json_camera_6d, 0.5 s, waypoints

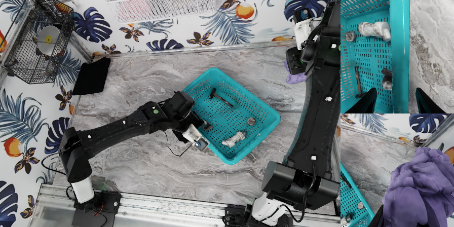R 371 -160 593, 29 -24 93, 91 -24 -34, 36. L 108 65 801, 66 28 70, -60 76 26, 56. Camera 843, -24 -42 -88
{"right": {"position": [0.371, -0.160, 0.593], "rotation": [-0.302, -0.941, -0.151, 0.909, -0.236, -0.345], "gripper": 0.036}, "left": {"position": [0.108, 0.065, 0.801], "rotation": [0.454, 0.589, -0.669, -0.596, 0.758, 0.264], "gripper": 0.056}}

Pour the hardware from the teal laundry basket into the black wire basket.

{"right": {"position": [0.371, -0.160, 0.593], "rotation": [-0.299, -0.943, -0.148, 0.909, -0.234, -0.344], "gripper": 0.031}, "left": {"position": [0.113, 0.070, 0.814], "rotation": [0.473, 0.584, -0.659, -0.591, 0.766, 0.254], "gripper": 0.000}}
